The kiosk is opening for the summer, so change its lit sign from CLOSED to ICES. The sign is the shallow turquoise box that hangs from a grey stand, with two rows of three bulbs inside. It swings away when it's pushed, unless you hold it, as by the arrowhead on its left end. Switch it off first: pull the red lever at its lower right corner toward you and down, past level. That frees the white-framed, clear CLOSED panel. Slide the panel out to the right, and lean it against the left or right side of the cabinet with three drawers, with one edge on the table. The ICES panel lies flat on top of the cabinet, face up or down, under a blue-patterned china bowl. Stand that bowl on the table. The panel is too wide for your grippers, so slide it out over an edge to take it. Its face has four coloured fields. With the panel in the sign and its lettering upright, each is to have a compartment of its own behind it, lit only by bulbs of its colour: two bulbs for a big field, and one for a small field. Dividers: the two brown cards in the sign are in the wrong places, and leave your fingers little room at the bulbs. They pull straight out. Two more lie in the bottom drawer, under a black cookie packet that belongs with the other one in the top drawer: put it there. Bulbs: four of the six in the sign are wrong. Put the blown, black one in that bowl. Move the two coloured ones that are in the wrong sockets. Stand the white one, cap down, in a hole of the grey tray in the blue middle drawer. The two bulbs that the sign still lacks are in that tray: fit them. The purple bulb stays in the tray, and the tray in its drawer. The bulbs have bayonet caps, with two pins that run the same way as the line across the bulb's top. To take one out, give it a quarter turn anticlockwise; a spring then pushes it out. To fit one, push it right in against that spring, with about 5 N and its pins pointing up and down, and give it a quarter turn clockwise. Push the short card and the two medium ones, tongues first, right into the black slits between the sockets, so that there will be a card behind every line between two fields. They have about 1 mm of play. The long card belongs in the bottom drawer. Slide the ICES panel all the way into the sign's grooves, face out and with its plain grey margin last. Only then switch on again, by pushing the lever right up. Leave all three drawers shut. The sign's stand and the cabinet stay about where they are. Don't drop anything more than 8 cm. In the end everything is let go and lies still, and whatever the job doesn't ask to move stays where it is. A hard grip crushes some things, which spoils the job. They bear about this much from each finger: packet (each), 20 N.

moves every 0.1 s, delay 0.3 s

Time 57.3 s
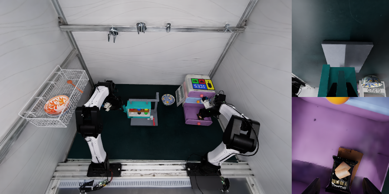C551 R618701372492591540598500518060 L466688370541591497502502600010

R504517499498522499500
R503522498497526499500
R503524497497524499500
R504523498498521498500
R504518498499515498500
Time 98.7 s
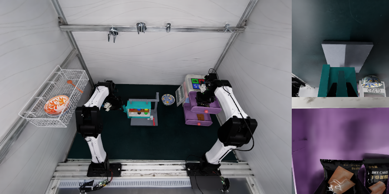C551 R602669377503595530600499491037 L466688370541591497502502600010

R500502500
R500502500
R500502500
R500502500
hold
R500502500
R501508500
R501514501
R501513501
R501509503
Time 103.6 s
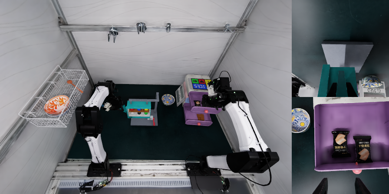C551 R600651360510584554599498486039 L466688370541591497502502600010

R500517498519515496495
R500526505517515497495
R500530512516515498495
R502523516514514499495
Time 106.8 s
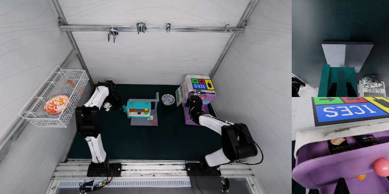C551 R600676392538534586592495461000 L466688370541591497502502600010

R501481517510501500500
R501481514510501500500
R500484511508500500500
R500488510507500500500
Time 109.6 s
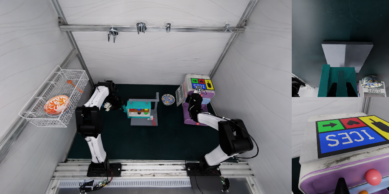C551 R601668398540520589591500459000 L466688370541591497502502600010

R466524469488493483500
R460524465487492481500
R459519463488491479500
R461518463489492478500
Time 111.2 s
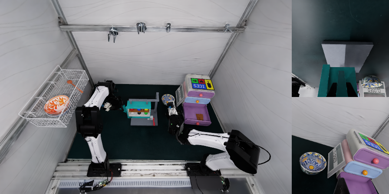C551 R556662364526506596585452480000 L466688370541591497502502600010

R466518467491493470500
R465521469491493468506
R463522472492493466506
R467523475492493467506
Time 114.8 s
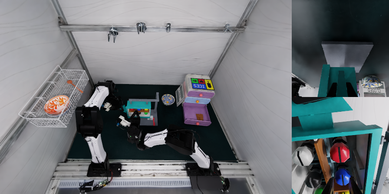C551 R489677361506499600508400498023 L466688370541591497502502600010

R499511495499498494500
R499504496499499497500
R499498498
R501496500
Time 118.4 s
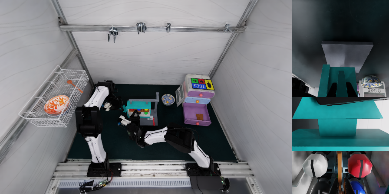C551 R489681366502502600500400502009 L466688370541591497502502600010

R498503503
R498503503
R499502501
R499502500
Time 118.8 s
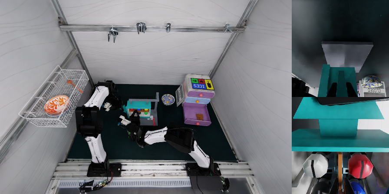C551 R489681367502502600499400502009 L466688370541591497502502600010

R500502499
R500502499
R500502499
R500502499
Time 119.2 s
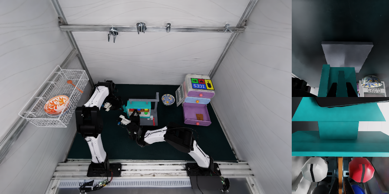C551 R488681367501502600499400502009 L466688370541591497502502600010

R500502499
R500502499
R500502499
R500502499
R500502499500500500495
R500502499500500500495
hold
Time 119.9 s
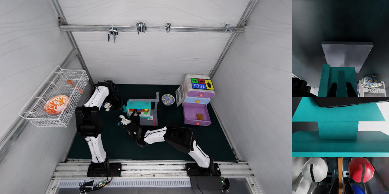C551 R488681367501502600500400502009 L466688370541591497502502600010

R501498499
R501498499
R501500498500500500508
R502502497
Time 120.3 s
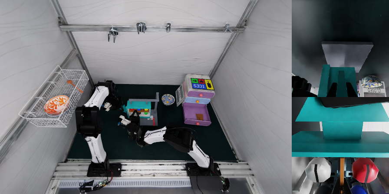C551 R488682367502502600499400502004 L466688370541591497502502600010

R502501494
R503501491
R503501488
R502501486
R503502486
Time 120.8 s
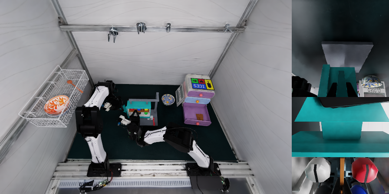C551 R488682367502502600500400502004 L466688370541591497502502600010

R502501486
R502501485
R502501486
R502501487
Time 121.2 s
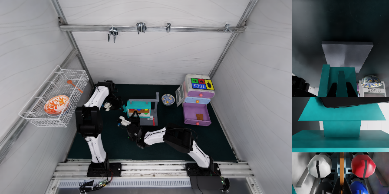C551 R488682365502501600500400501004 L466688370541591497502502600010

R501500488
R501501489
R501500490
R501500491
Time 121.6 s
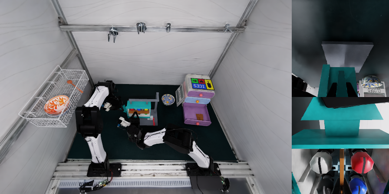C551 R488682364502501600500400501004 L466688370541591497502502600010

R501500491
R501500492
R502500494
R502498496
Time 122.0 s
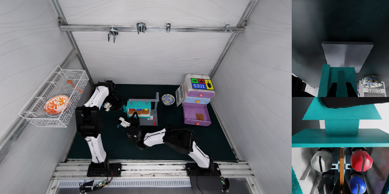C551 R488682363502501600500400501004 L466688370541591497502502600010

R502494498
R501491499
R500492499
R500496500
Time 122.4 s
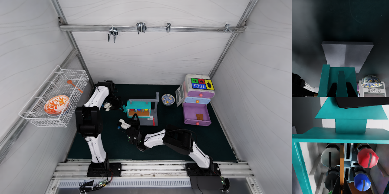C551 R488685361501502600498400502004 L466688370541591497502502600010

hold
hold
hold
R500501491500500500490
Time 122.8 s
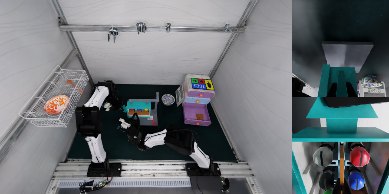C551 R488682361501502600499400502004 L466688370541591497502502600010

R500500482
R501500473
R502497469
R515494476498502502497
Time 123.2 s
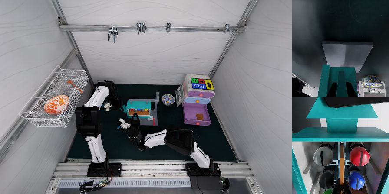C551 R488683359501502600499400502004 L466688370541591497502502600010

R527493485496504502497
R540493494493505502497
R546495497492506502497
R544502499492505501497
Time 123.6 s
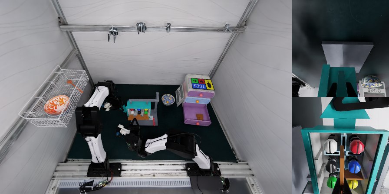C551 R489683351499503600498400503004 L466688370541591497502502600010

R545508499491505499497
R547511500490504498497
R550511500489504498497
R539509501492503498497
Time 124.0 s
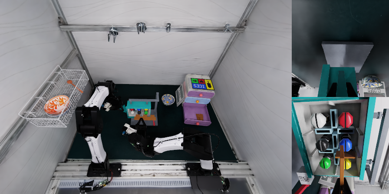C551 R500677348501510600503401510004 L466688370541591497502502600010

R538508500491503498497
R540509499491503498497
R548509498489503497497
R539506499491503498497
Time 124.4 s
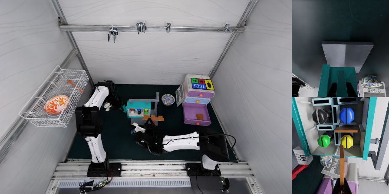C551 R514676347504518598505402518004 L466688370541591497502502600010

R539506500491503498497
R540509500490503497497
R548511499489503496497
R537509500491503497497
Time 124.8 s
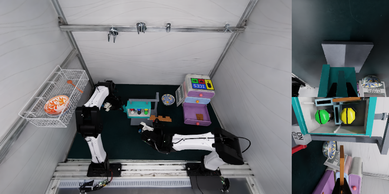C551 R525675346506525597507403525004 L466688370541591497502502600010

R536509502490502497497
R538512505489501497497
R546514507487501496498
R545513511487500496498
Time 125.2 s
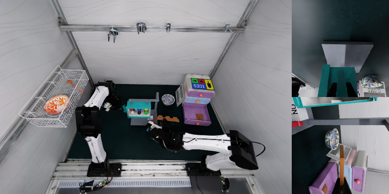C551 R538675345508533594508406532004 L466688370541591497502502600010

R540515515486499496498
R536519516486497495498
R533521518485495495497
R530521520485494496498
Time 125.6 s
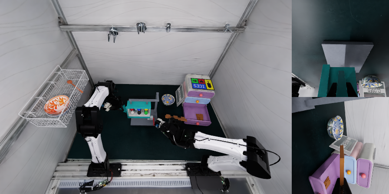C551 R552675348511542590512409540004 L466688370541591497502502600010

R528519523486493498498
R514515517490493499498
R513515517490492500498
R514515520490492500498
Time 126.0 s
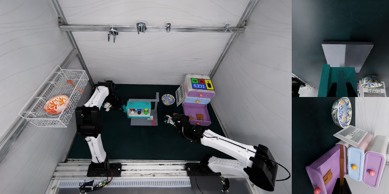C551 R569680355515554583512416553004 L466688370541591497502502600010

R525516527489494501498
R516513522491494500498
R512510523491492501498
R513506527492491502498
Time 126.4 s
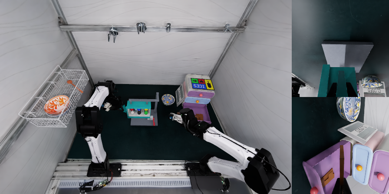C551 R576683359514561578512421560004 L466688370541591497502502600010

R522506532491493502498
R516507525493494501498
R513509524492493501498
R517510525491493502498
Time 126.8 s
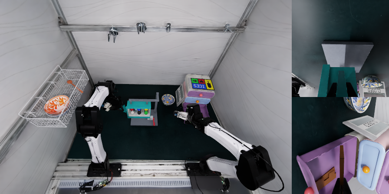C551 R585687365513569571512428568004 L466688370541591497502502600010

R525511530489494502497
R530514530488494501498
R527517527487493501498
R515515517490493502498
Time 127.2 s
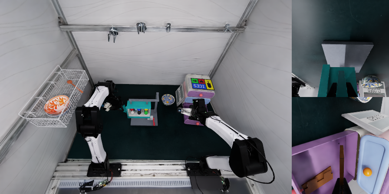C551 R593689372511574566512433573004 L466688370541591497502502600010

R509516512491494502498
R505518510493494502498
R504522512494495502498
R503525512495496501498
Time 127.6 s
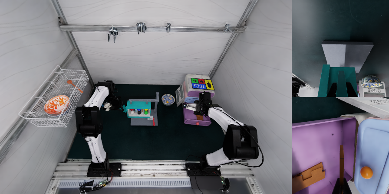C551 R603692380511580559512440579004 L466688370541591497502502600010

R502526514497497501498
R501525518
R501519516
R501518515
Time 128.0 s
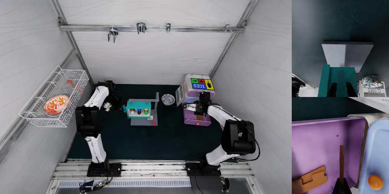C551 R604697381508583555510444583004 L466688370541591497502502600010

R501516515
R501517515
R501518513
R501514511
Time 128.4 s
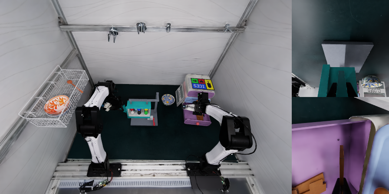C551 R604702384508583555509444583004 L466688370541591497502502600010

R502512512
R502512512
R502514512
R502514512
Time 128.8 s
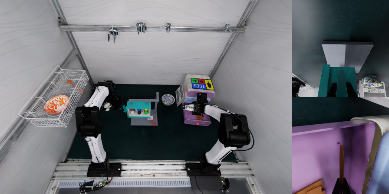C551 R604705386508583555509445583004 L466688370541591497502502600010

R502511511
R502509510
R501507508
R501507508
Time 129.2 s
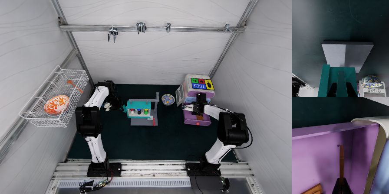C551 R604707387508583555509445583004 L466688370541591497502502600010

R501508507
R501508507
R501507505
R501504502
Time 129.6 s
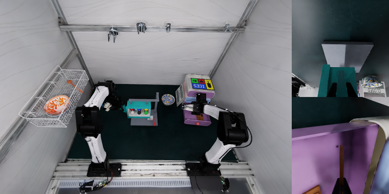C551 R604707388508583555509444582004 L466688370541591497502502600010

hold
hold
hold
hold
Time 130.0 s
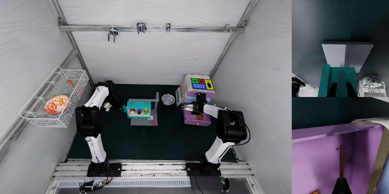C551 R605709389507584554509445583004 L466688370541591497502502600010

hold
hold
R500501500500500500523
R500501500500501500523
R500501500500500500517
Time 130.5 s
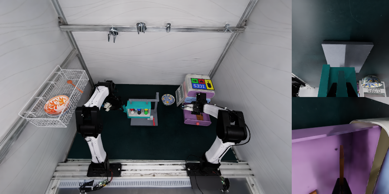C551 R605709389506583555509445583004 L466688370541591497502502600010

hold
hold
hold
R500495493
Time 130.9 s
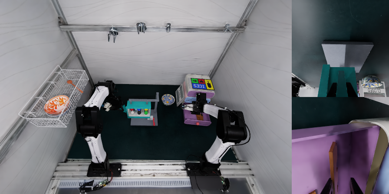C551 R605709390506583555509444583025 L466688370541591497502502600010

R499489487
R498482481
R498476475
R497468472
R496465470
R486470467499503505500
R475476464501505509500
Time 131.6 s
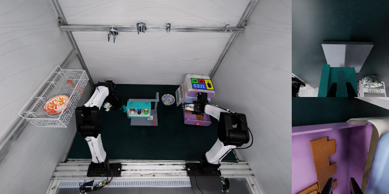C551 R604704387506582557509443582025 L466688370541591497502502600010

R465486464503508514500
R456496465504509518500
R463500473503509517500
R464498478506511518500
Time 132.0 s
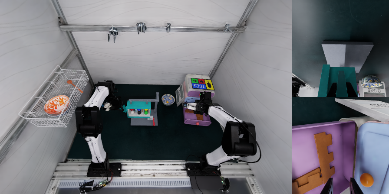C551 R601693381505580560513440579025 L466688370541591497502502600010

R463494481509512519500
R466492483509511517500
R466490484510513517500
R467489486511515518500
